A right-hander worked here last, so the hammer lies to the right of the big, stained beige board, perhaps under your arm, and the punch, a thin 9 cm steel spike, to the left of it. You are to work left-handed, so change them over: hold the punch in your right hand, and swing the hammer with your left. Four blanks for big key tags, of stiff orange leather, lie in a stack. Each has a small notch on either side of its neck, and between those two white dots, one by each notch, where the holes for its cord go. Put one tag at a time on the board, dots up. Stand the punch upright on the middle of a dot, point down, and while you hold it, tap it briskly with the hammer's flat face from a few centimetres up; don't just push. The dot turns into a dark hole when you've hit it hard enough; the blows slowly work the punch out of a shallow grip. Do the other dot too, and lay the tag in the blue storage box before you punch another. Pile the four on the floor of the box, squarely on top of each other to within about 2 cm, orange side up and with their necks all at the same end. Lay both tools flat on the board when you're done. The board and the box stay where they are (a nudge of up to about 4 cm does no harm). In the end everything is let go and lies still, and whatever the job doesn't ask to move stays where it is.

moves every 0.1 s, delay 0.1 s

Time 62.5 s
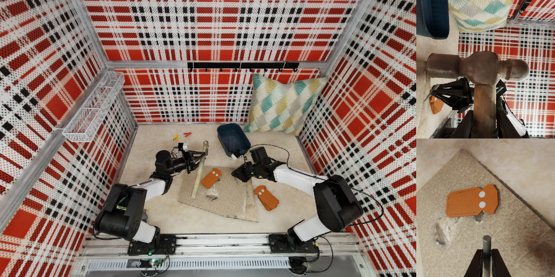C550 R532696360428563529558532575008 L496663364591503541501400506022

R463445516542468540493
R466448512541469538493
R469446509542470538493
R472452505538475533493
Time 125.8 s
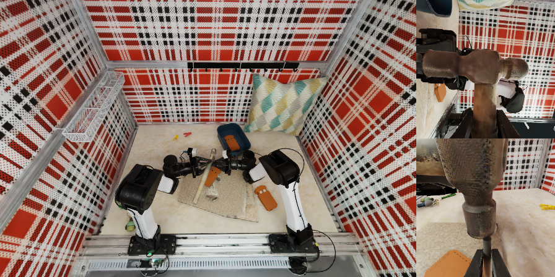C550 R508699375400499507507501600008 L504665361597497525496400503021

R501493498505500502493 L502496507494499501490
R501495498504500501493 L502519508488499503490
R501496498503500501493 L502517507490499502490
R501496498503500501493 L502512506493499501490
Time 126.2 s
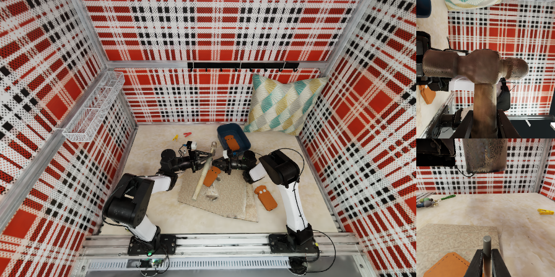C550 R508698375400498507507499600008 L504663361597498525497400505021

R501497499 L502507505496499500490
R501498499 L501501503
L501497502
L501495501
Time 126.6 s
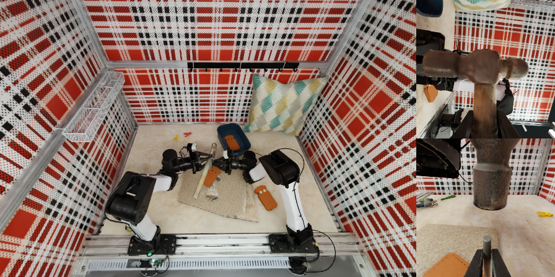C550 R508697374400497507507497600008 L504665362596500526497401511021

L501495500
L501495500
L500495501
L500496501
L500497500
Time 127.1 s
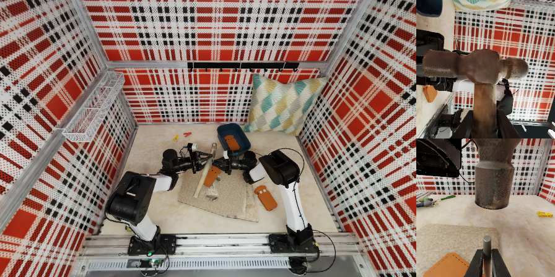C550 R508697374400497507507496600008 L504665363596500526497401510021

hold
hold
hold
hold
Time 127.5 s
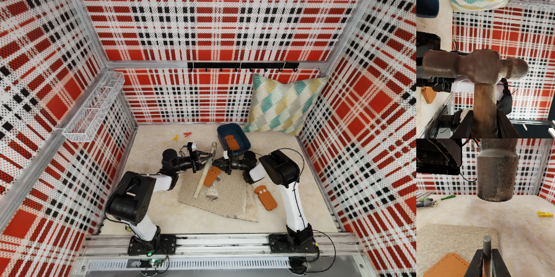C550 R508697374400497507507496600008 L504664363596499526496400508021

hold
L493501504500498501490
L487500508500496501490
R508497498497502498493 L473500516500491501490
R516495497495505495493 L459499525500487501490
R528492494489511489493 L449498528499484501490
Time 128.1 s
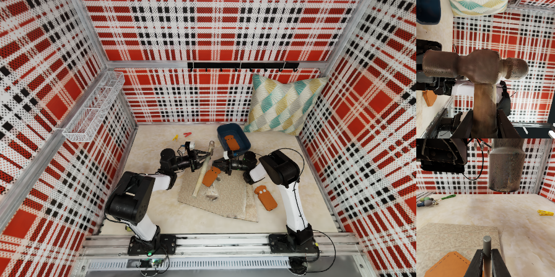C550 R509699372400500507507500600008 L498664367594499533496400508021

R536486496485516484493 L447498527499483500490
R535493495479523477493 L447497523500482500490
R530509494472527471493 L447496520500482500490
R528528490465530467493 L444497516500481500490
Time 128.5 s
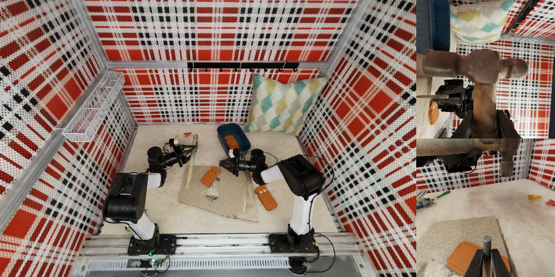C550 R519690370405517526528510596008 L480664377586499551495400508021

R528541485459532464493 L442498513500479500490
R531546480457533462493 L442499510500478500490
R534542480457534462493 L443500507500478500490
R537533481459535462493 L455500504500483500490
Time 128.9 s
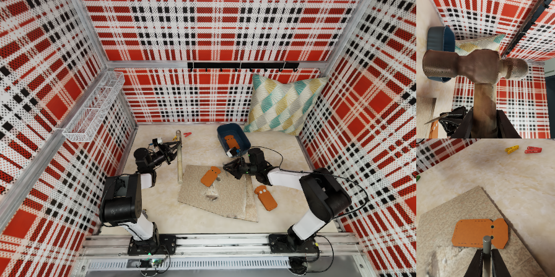C550 R525697365427558536559526576008 L461664382572499569493400506021

R539528479460536463493 L466499502500486500490
R541525475460536462493 L483498498501492500490
R543526472460536462493 L493498495501496501490
R544532469459535462494 L499497494
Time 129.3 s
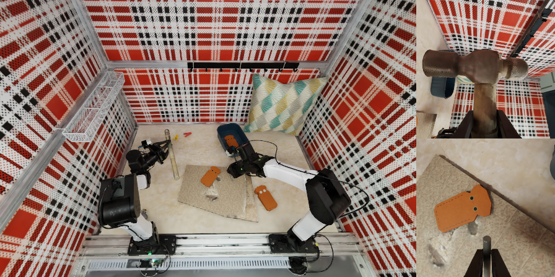C550 R530700363461587529586523545008 L453665384564500577492401506021

R545532465460534462494 L499497494
R538533468469526470494 L499497494
R530532473478519478493 L499497494
R522527478486511486494 L499498495
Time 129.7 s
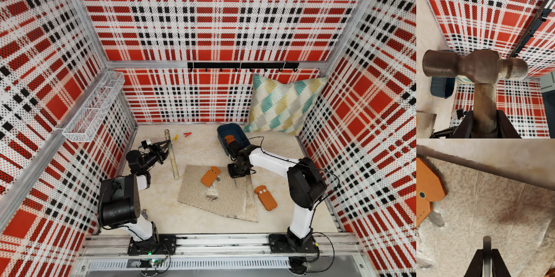C550 R538709357493600507599506515008 L453664383564499577492400505021

R514521486492507491493 L499500497
R509515490495504494493 L499503499
R507512492496502495493 L499504500
R506510493497501496493 L499503500
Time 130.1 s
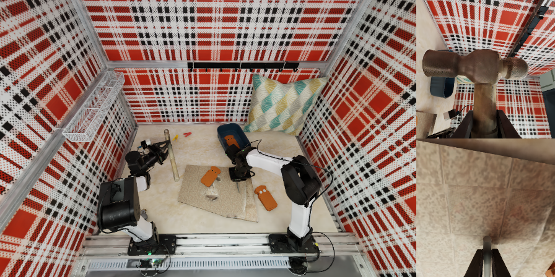C550 R540713355498600502599502510008 L453664382563499577493400504021

R506508494497501496493
R506507493497501496493
R505506494497501496493
R506506493497501496493
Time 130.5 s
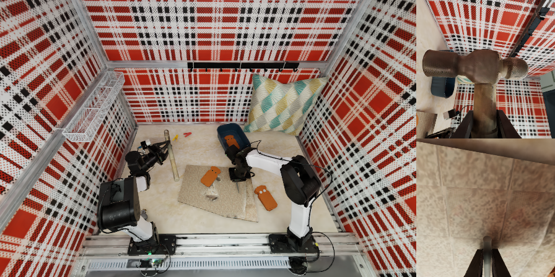C550 R540714355497600503599502510008 L453664382563499578493400505021

R505505494497501496493
R504504494497500497493
R503502496498500498493
R502500497
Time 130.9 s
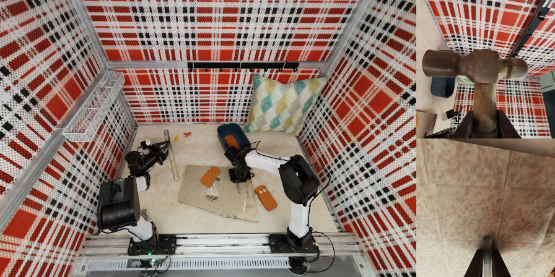C550 R541715354500600501600500509008 L453664382563499578493400505021

R501499498
R501500498
R501499498
hold
hold
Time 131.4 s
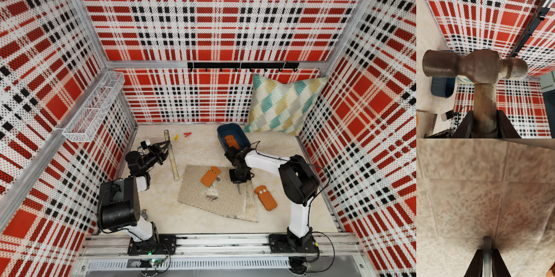C550 R542715353501600500600499509008 L453664382563499578493400505021

R499499502
R499499502
R499500502
R499500502
R499500502501500501540
R499500502500500500540
R499500502500500500540
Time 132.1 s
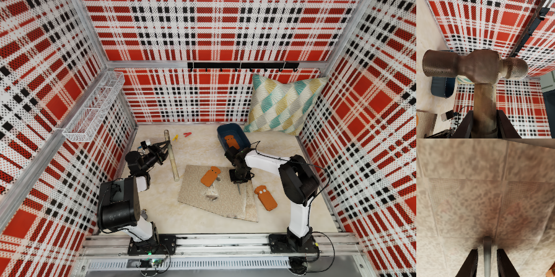C550 R542715353501600500600499509046 L453664382563499578493400505021

R499500501500500500537
R499499501500500500530
R499499502500500500512
hold
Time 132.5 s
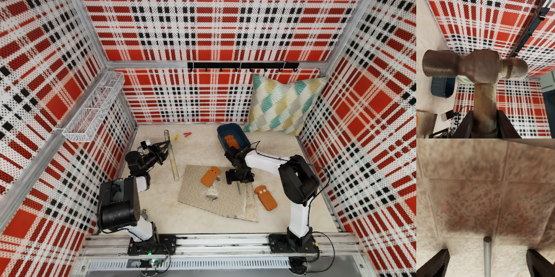C550 R541715354501600500600499509082 L453664382563499578493400505021

hold
hold
hold
hold
R501492499
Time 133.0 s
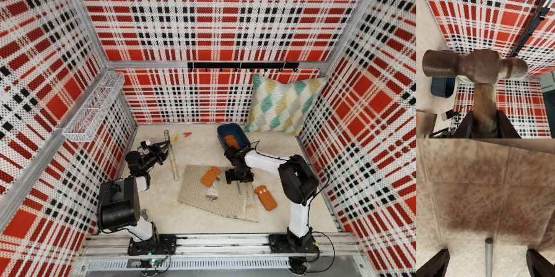C550 R541715354501600500600499509082 L453664382563499578493400505021

R501484499
R496470500502503500500
R492458501504505500500
R475462505511515498500
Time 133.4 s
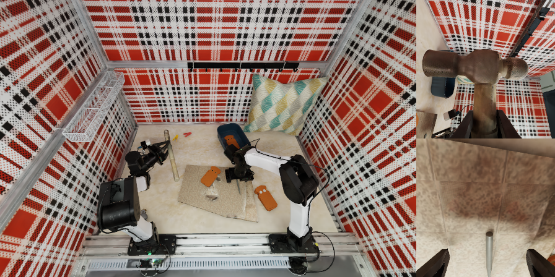C550 R540710355502600500600498508082 L453664382563499578493400505021

R461469507517524496500
R449480510522533494500
R447492513524540493500
R451502516524544492500
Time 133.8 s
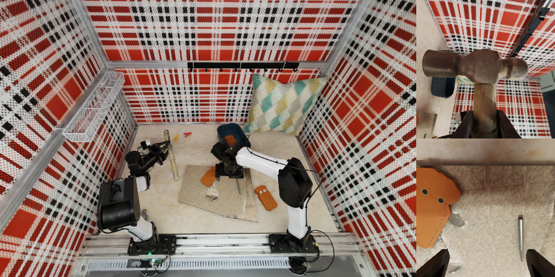C550 R521702357506598518599496486082 L453664382563499578493400505021

R456503517525546491500
R469498515522540492500
R482495512519533493500
R504494505512522493500
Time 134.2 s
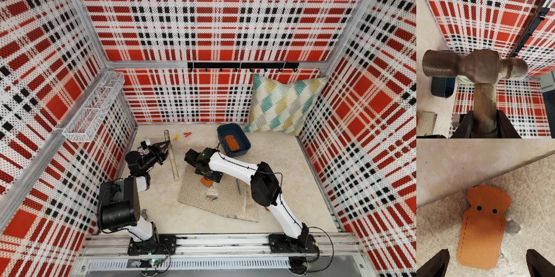C550 R502704361519592534588499452082 L453664382563499578493400505021

R513495503507514494500
R516496500504508494500
R511497501503504496500
R508497502502503497500
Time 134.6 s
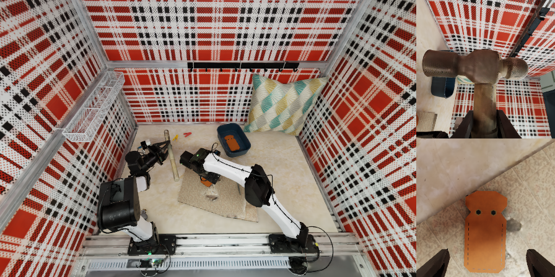C550 R504704362526590535582499443082 L453664382563499578493400505021

R506498502502502498500
R505498501
R503499502
R503499501
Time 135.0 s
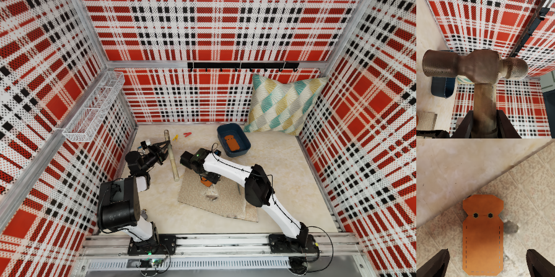C550 R505703362528589536581499441082 L453664382563499578493400505021

R502500500
hold
hold
hold
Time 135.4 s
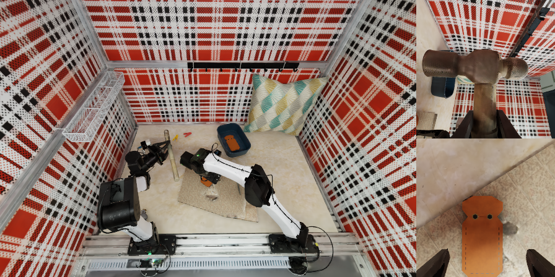C550 R505704362529589536581498441082 L453664382563499578493400505021

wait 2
R499498500
R499498500
R498505502
R497513504
R496523507
